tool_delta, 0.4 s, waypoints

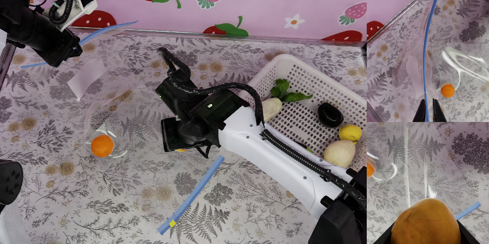R 8 692 335, -21 94 28, 96 14 24, 61. L -205 528 447, 31 87 39, 72 5 -69, 8. Camera 839, 2 88 48, 100 -2 0

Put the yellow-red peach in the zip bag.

R482375572499501503459 L500500500500500500492
